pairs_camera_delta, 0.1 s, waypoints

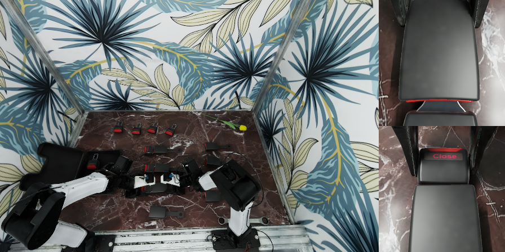R -117 301 866, -88 36 31, -11 -79 61, 47. L -214 306 854, 54 48 69, 12 77 -62, 53. Camera 894, 4 -61 -79

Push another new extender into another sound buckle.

R: position x=+0 y=+0 z=+0 rotation rx=+0.2 ry=+0.4 rz=-0.2 grip=-45 | L: position x=+1 y=-4 z=+4 rotation rx=+1.3 ry=-0.4 rz=+0.8 grip=-41
